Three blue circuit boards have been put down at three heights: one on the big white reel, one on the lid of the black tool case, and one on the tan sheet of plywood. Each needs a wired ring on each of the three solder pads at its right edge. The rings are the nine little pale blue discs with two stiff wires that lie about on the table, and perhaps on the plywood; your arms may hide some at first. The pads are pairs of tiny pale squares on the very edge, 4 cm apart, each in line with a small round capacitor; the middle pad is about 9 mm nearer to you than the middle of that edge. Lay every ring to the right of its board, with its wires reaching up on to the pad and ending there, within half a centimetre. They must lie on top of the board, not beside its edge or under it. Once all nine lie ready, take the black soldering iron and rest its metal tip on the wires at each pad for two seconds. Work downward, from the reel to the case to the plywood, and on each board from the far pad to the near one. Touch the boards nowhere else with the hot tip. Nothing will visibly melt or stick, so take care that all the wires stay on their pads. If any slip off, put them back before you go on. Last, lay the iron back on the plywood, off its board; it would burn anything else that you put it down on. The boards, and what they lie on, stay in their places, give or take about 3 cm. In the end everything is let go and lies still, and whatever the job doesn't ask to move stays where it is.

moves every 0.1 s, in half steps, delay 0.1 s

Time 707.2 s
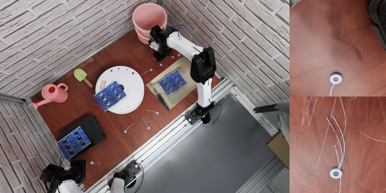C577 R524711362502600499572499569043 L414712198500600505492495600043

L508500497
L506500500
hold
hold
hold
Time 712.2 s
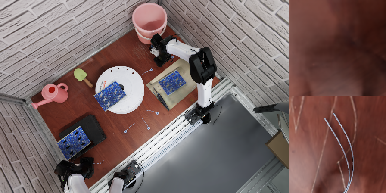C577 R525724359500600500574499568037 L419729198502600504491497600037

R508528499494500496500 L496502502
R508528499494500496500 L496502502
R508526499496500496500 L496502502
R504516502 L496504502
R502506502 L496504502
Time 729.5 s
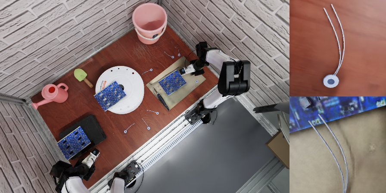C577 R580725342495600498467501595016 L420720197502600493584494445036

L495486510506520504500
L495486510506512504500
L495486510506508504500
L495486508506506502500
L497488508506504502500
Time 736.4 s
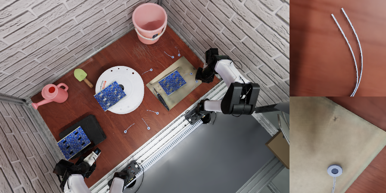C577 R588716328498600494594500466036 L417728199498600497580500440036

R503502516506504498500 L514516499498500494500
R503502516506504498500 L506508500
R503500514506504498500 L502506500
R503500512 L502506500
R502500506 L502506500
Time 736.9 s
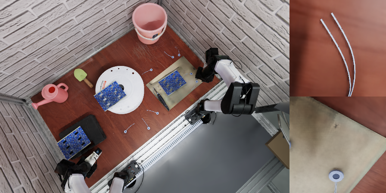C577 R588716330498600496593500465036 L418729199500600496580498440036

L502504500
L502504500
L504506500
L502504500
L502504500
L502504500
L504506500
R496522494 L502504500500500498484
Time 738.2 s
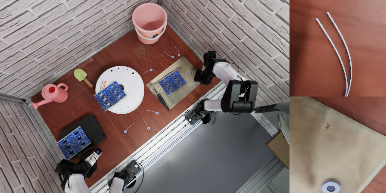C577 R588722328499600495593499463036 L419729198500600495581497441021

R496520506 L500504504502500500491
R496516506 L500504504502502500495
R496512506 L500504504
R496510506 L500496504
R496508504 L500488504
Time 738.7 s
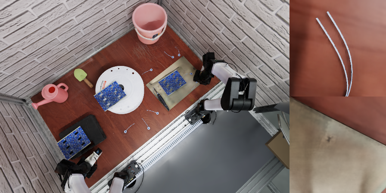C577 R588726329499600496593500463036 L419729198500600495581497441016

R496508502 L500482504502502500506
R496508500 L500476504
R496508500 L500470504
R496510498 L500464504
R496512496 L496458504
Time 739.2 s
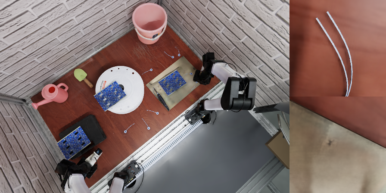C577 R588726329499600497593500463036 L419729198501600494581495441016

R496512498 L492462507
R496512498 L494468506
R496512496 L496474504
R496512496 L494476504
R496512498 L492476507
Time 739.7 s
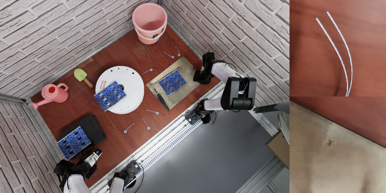C577 R588726329499600497593500463036 L420727198502600494581495441016

R496512498 L492476507
R496512498 L492480507
R496512498 L498488504
R496512498 L502496502
R496512496
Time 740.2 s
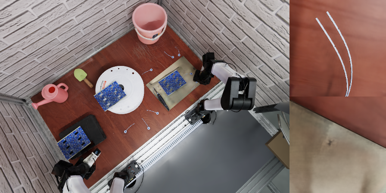C577 R588726329499600497593500463036 L418724198500600495581497441016

R496512498
R496512498
R496512498
R496512496
R496512496 L498472504500494502500
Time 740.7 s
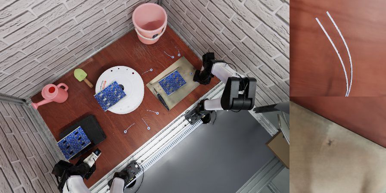C577 R588726329499600497593500463036 L419724199501600495580496440016

R496512496 L499442508500488502500
R496512498 L499420512500480502500
R496512498 L507416512498474498500
R496512496 L519440513497462492500
R496512498 L525460514495454488500
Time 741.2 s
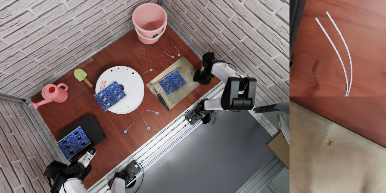C577 R588726329499600497593500463036 L416711202496600497584502446016

R496512498 L525478518495446490500
R496512498 L520486521495440492500
R496512498 L514494523496436494500
R496512498 L508500524496434496500
R496512498 L504504524496434498500
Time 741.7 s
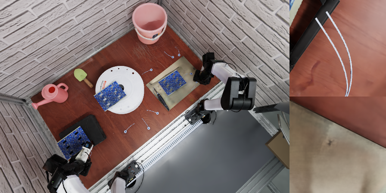C577 R588726329499600497593500463036 L419705207500600497596500471016

R496512498 L502504524496432498500
R496512498 L500502524496432500500
R496512496 L498502526496432500500
R496512498 L498504526494434500500
R496512498 L496504526494434502500
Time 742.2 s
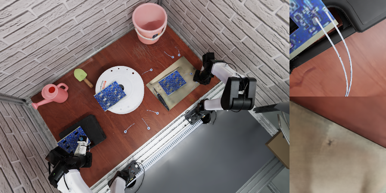C577 R588726329499600497593500463036 L421704213502600498600499506016

R496512498 L496504524494432502500
R496512498 L496504524494432504500
R496512498 L494504525494432504500
R496512498 L494504525494434504500
R496512496 L492504525494434504500
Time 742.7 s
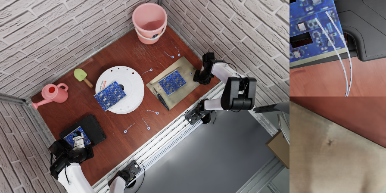C577 R588726329499600497593500463036 L422704220502600499592498540016

R496512496 L492502525494434504500
R496512498 L494504527494432504500
R496512496 L494504525494432504500
R496512496 L494504525494434504500
R496512496 L492504525494434504500
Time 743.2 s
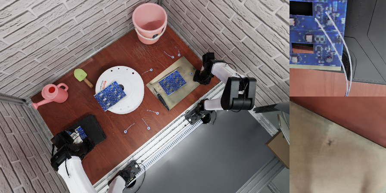C577 R588726329499600497593500463036 L422703227503600500572498569016

R496512498 L492504525494434506500
R496512498 L492506525494434506500
R496512498 L494506525494434506500
R496512498 L492506525492434507500
R496512498 L492506525492434507500
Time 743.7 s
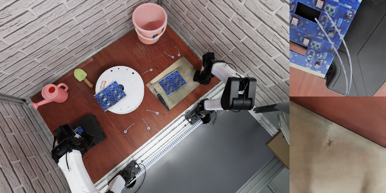C577 R588726329499600497593500463036 L423702233502600502543497590016

R496512498 L490506523492434507500
R496512496 L491506521492434507500
R496512498 L491506521493434509500
R496512498500500500484 L492506523493434509500
R496512498500500500484 L492508523493436509500
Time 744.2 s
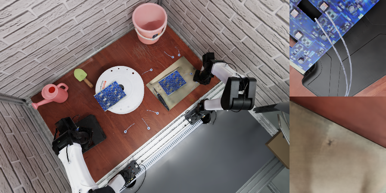C577 R588726329499600497593500463033 L423701240501600503509497600016

R496512496498498500490 L492508523493436509500
R496506494 L491508521493434509500
R496506494498498500490 L491508521493434509500
R496506494498498502490 L491508521493434509500
R498506494498500502494 L491510519490436507500
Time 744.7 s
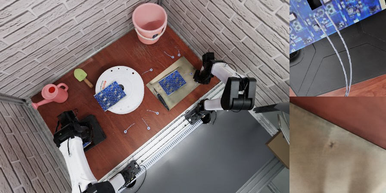C577 R588726330499600498593500463017 L424700246499600504474496597016

R498506494 L491510519490436507500
R498496494 L491510513490444507500
R498488494 L492512505490456507500
R498482494498498502506 L492512499490466507500
R498476496 L492514497488474507500
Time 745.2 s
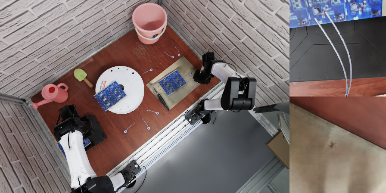C577 R588726330499600498593500463016 L424699251497600504447495584016

R498470496 L492514499488478507500
R498464500 L492514499488480507500
R499460508 L492514497490480507500
R497462512 L490514495490484505500
R497468512 L489514493490488505500
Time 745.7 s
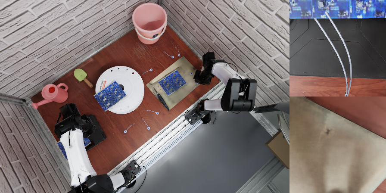C577 R588724328499600495593499463016 L424699253496600503438495579016

R499474510 L489514493490492505500
R499476510 L491514491488494505500
R499476512 L491514491488494505500
R497476512 L491512493490496505500
R497480512 L496508494494498504500
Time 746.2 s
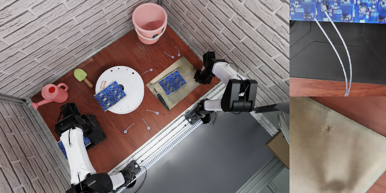C577 R588723328499600495593499463016 L424700253495600501435496576016

R498490504 L498502496
hold
hold
hold
hold
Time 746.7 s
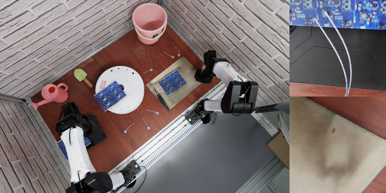C577 R588720329499600497593500465016 L423701252493600498434497575016

hold
R500500502500516500500
R500498502500532500500
R500496502500546500500
R500496504500554500500
R500496504500558500500
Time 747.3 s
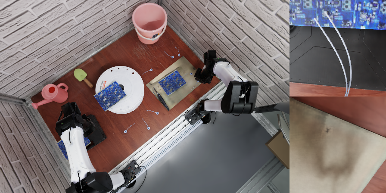C577 R588720329499600497589500454016 L423701252493600498434497575016

R500496502500560500500
R500498500500554500500 L502518506500496498500
R500500500498544500500 L507532512
R500500502500536500500 L507542516502492500500
R502500502500526500500 L503536516502494500500
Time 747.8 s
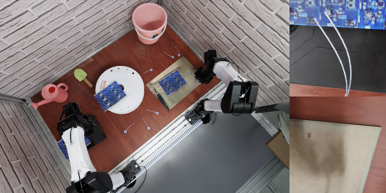C577 R588720330497600498572500431016 L424703252494600498434498575016

R502510500500518498500 L499536514502494500500
R500516502500514498500 L495532514
R500522502500510498500 L497534510
R500528498498508498500 L497532510
R502532494496508498500 L499530510
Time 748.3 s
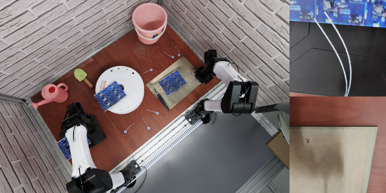C577 R588720331497600500566502425016 L424708253494600498433497574016

R499534492496508498500 L499528510
R499534492496508498500 L499528508
R499530492496506498500 L499524508
R501524492496506498500 L499520508
R500518494 L499514508
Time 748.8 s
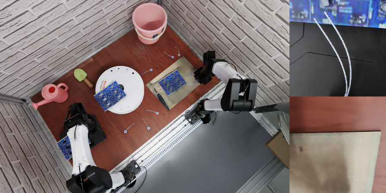C577 R588723331497600499564501423016 L424711253493600498433497574016

R499516492 L498512506
R499516490 L498512504
R501516490 L498512504
R501514490 L500510502
R500508494 L500506502
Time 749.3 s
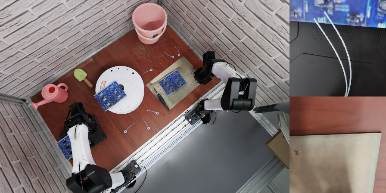C577 R588725330497600498563501422016 L424713254493600498432497574016

hold
hold
hold
hold
hold
L500500500500498500514
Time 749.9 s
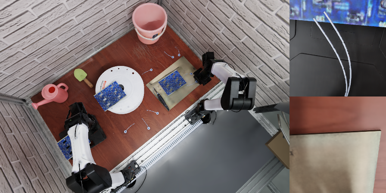C577 R588725330497600498562500422016 L424713254494600498432497573016

L500500500500498500508
hold
hold
hold
hold
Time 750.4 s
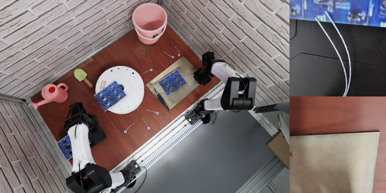C577 R588725330498600498562500422016 L424713254494600498431497573024

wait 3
L500484500
L500468500
L498450500
L498436500
L508448497500516498512
L519466491498534496512
L527478488498548496507
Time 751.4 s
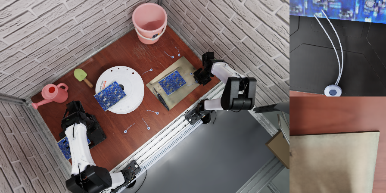C577 R588725330498600498562500422016 L424708255494600498433498574032

L529480490500556496500
L531480488500560496500
L529482490502562496500
L529482492502562498500
L529484492502564498500
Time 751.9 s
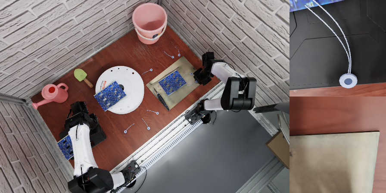C577 R588725330498600498562500422016 L429708253497600496458502591036

L528484496504564498500
L526484498506562498500
L524484500506562498500
L524484500506562498500
L524484502506564500500
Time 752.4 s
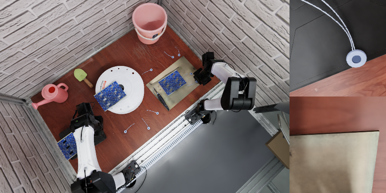C577 R588725330498600498562500422016 L434708251500600495489505599036

L524484500508564499500
L522484502508560499500
L518484503508556499500
L514484505508548499500
L514486503508546499500
